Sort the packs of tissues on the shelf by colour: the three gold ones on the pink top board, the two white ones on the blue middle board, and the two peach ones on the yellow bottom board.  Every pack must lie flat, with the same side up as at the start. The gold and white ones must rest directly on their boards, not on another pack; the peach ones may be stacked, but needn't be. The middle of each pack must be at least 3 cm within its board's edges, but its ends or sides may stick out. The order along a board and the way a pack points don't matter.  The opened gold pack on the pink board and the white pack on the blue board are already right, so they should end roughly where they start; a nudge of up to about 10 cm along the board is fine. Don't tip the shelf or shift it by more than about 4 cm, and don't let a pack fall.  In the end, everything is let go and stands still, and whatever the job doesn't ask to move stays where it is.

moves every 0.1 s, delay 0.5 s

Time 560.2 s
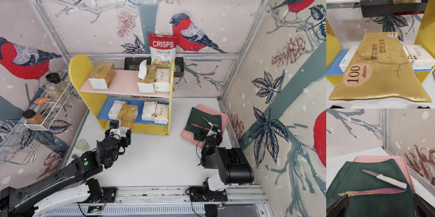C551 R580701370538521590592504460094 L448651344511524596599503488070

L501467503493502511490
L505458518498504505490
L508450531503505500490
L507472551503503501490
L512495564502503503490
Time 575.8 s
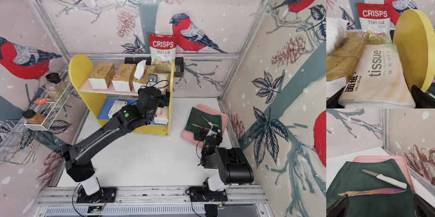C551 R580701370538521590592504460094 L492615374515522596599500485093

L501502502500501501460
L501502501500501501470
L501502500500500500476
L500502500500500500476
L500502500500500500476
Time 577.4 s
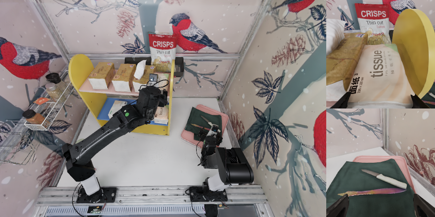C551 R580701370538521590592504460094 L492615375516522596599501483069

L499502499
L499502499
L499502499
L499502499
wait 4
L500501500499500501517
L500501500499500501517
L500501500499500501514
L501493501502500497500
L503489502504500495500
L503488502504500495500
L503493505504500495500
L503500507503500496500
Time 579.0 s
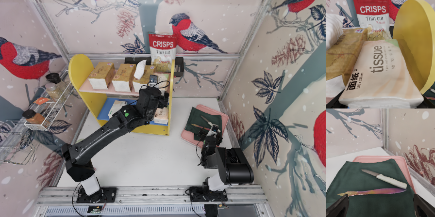C551 R580701370538521590592504460094 L492618375516526595598504483084

L502503506502500497500
L501501504
L500496501
L499494501
L499495501501500499460
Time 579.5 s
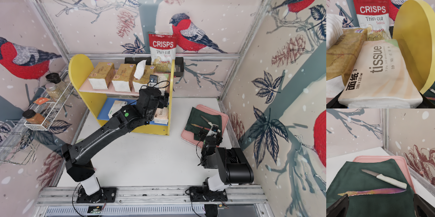C551 R580701370538521590592504460094 L492618375516524596598503483084

L499496500501500499460
L499496500501499499473
L499496500501500499475
L499496500501500499475
L499497500501500499475
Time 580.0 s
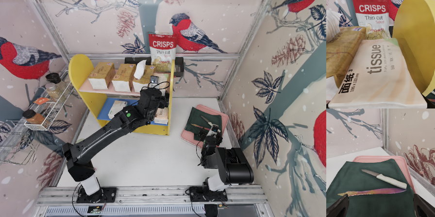C551 R580701370538521590592504460094 L493619376516524596598502483079

L499497500
L499497500
L499497500
L499497499
L499498499
L499498499
L499497499
L499497499
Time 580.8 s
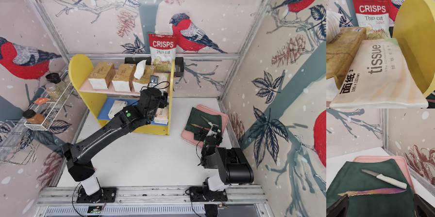C551 R580701370538521590592504460094 L493619376516523596599501483070

L499497499
L499497499
L499497499
L498497499
L499497499
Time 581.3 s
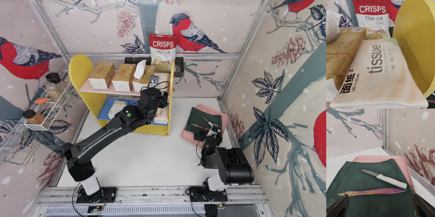C551 R580701370538521590592504460094 L493619377516523596599501483070

L499497499
L499498499
L499498499
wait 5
L496494490499496502490
L492488481498492504490
L489486458499489503490
L491493439499487502490
L493512429497487504490
L489515426498488504490
L489509442500489497490
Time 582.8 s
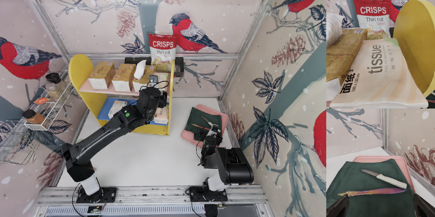C551 R580701370538521590592504460094 L491617375516523596599502483070

L491502459503491491490
L487512481503491491490
L483526494503491495490
L482541501502491498490
L485545503502492498490
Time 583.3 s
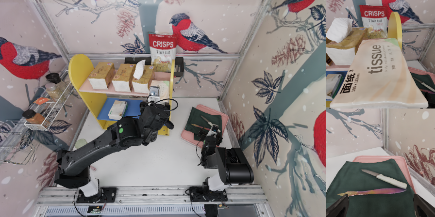C551 R580701370538521590592504460094 L494612348512523597599501487070

L486548504503493496490
L485550505503493496490
L482553505503493495490
L482553505503492494490
L480559505503492493490
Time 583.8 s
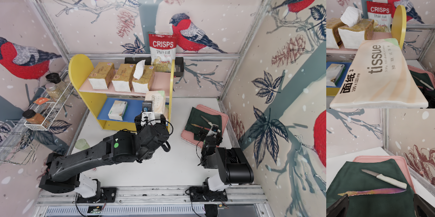C551 R580701370538521590592504460094 L489619340509522597600495492070

L480562505504492493490
L477567505504492493490
L476568505504492492490
L475569505504492493490
L475569504504492493490
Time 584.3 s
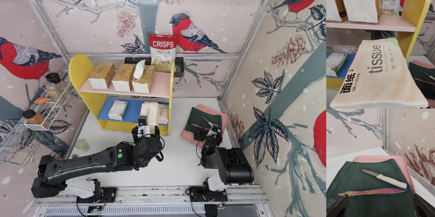C551 R580701370538521590592504460094 L482641340506522597600495495070

L476565504504493495490
L478562504503494497490
L480556504503495498490
L480550504503496499490
L479546504502497501490
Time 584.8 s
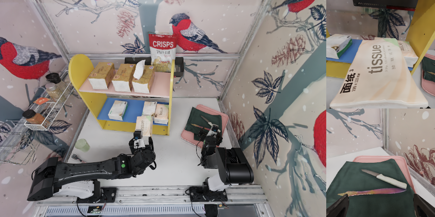C551 R580701370538521590592504460094 L472670341501521598600493500070

L478545503501497504490
L478542500499498507490
L479540497497499510490
L485527497497499508490
L489518497498499507490
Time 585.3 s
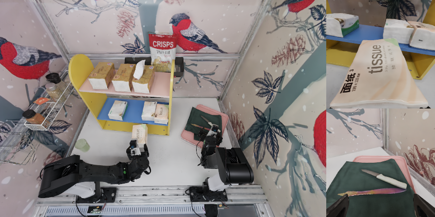C551 R580701370538521590592504460094 L464693342497520598599491505070

L491512497499499505490
L491512497499499505490
L491513497498499506490
L490514497498499507490
L490512497498499506490
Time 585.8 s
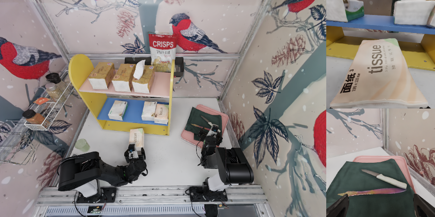C551 R580701370538521590592504460094 L458705342494521598600497507070

L493508498499499505490
L496503499
L498501500
hold
hold
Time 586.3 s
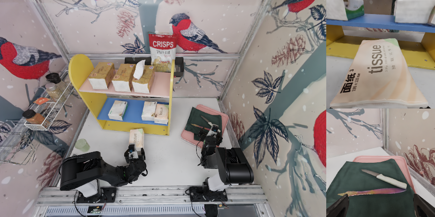C551 R580701370538521590592504460094 L457707342494521598600498506070

hold
hold
hold
hold
hold
hold
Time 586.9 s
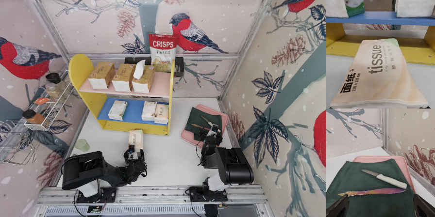C551 R580701370538521590592504460094 L456709342493522597600502507070

hold
L503498515500500498490
L507497530501501497490
L509500541500502498490
L516500543500505497490
L520499543501507496490
L520499543501507497490
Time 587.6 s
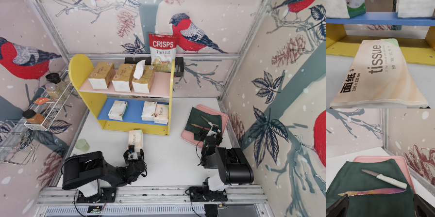C551 R580701370538521590592504460094 L456708342492521597600502508070

L520500544500507497490
L520499545500507497490
L520498545501507496490
L520499545501507496490
L521500538503507495490
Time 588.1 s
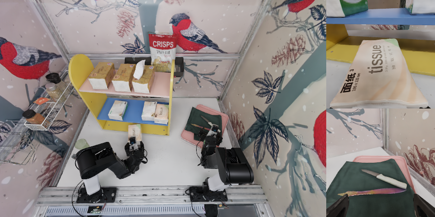C551 R580701370538521590592504460094 L453712356486523596599505513070

L523499533505507494490
L520506520503507495490
L516510511501506497490
L513505506501505497490
L512499505502505497490
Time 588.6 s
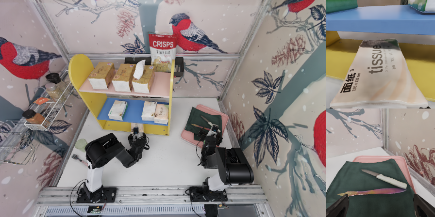C551 R580701370538521590592504460094 L455714374485524596599505514070

L511499504501505497525
L510499503501505497525
L510499503500505497520
L510500503500505498500
L508500503500504498500
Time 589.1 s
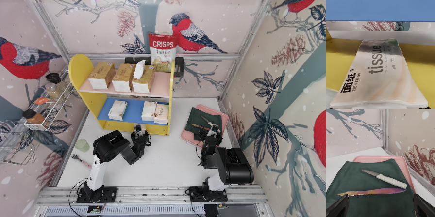C551 R580701370538521590592504460094 L458718379487523596599504512070

L506500502
L503500501
hold
hold
hold
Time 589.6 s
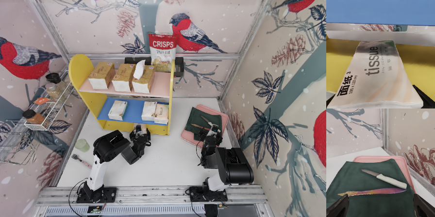C551 R580701370538521590592504460094 L459718379490523597599502510092

hold
hold
L498498489501497499500
L497496478502495498500
L495505459497495503500
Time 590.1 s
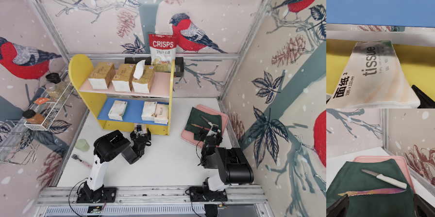C551 R580701370538521590592504460094 L460718380492523597600501508092

L494513444493496508500
L500500447491499510500
L505485456492501510500
L511468473494501506493
L512464483494500505493
L514463489493500506491
L518461491493501507494
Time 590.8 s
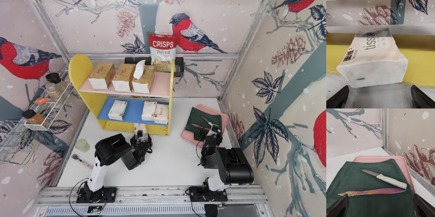C551 R580701370538521590592504460094 L462722368492527596600507507092

L520459489492502507491
L521458488491503508494
L525452489492504505491
L530446490493505503493
L531444497496505499481
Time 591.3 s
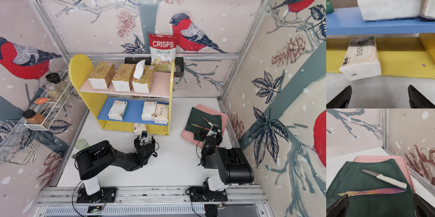C551 R580701370538521590592504460094 L472707361497532595600508500083

L530443503499505496484
L517461507500502497474
L508478508499500500481
L500497504498499503490
L497506501497499505500
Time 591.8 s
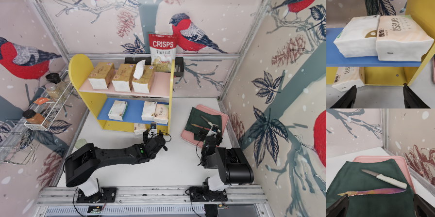C551 R580701370538521590592504460094 L487686361504536593600506493066

L495506499498499504500
L495503499499499503500
L496501499
L495501499
L496501499
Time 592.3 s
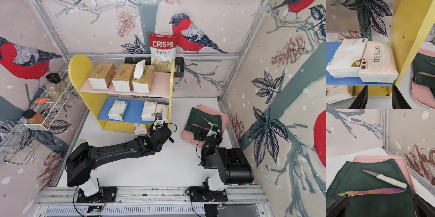C551 R580701370538521590592504460094 L496671364510534594600498490036

L496500500
L497499500
L497498500
L498498500
L498497500
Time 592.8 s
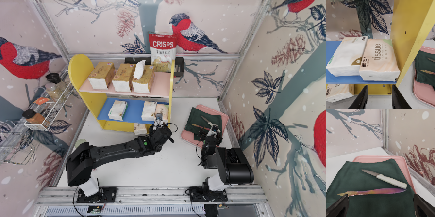C551 R580701370538521590592504460094 L496672364509535593600501490036

L498497500
L499497500
L499497500
L499498500
L500498500
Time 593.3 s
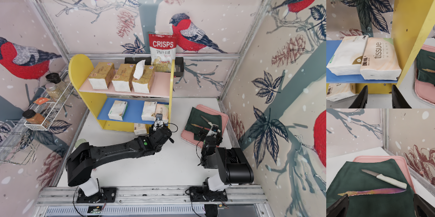C551 R580701370538521590592504460094 L495673363508536593600502491036

L500498500
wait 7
L498500514498501500500
L495501528496501501500
L498501541495502501500
L505506546494503502500
L515514540494506503500
L520519533494507504500
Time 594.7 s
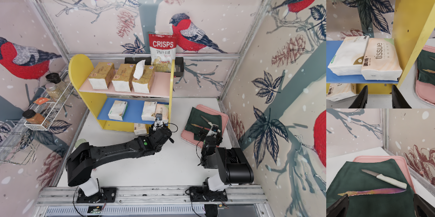C551 R580701370538521590592504460094 L495673364507536593600502491036

L519523520495507504500
L517524512496506504500
L513522505496505504500
L511518504497504503500
L510514503498504502500
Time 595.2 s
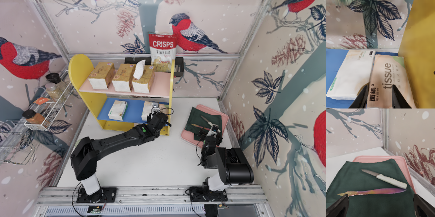C551 R580701370538521590592504460094 L492668381505536593600498496036

L509512503498503501500
L509512503498503501500
L509512503498503501500
L507511502498503501500
L505507501
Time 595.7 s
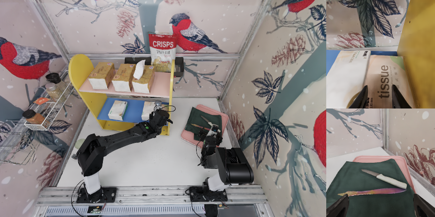C551 R580701370538521590592504460094 L494671384506539592600500493036

L503501501
L501499501
hold
hold
hold
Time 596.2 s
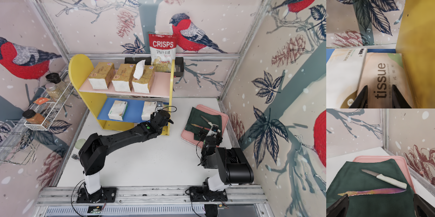C551 R580701370538521590592504460094 L495674385508541591600502491036

hold
hold
L500512500
L500524500
L499524499
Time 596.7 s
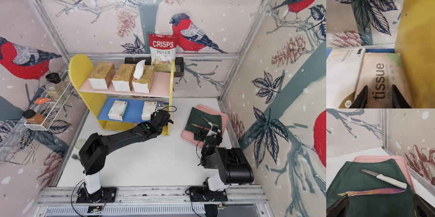C551 R580701370538521590592504460094 L496674385509541591599501490036

L497522498
L497518497498500503500
L496519496497500504500
L492518493497499504500
L488517489497499503500
L484517484497499504500
L480517480495500505500
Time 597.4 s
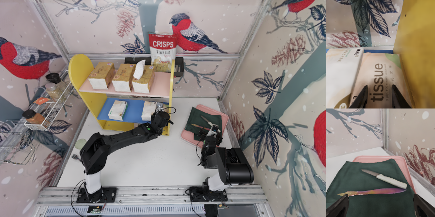C551 R580701370538521590592504460094 L497676386510538592599498490036

L479518479494500507500
L480519480494500507500
L483513483492500509500
L483506485491500511500
L492484487497499507507
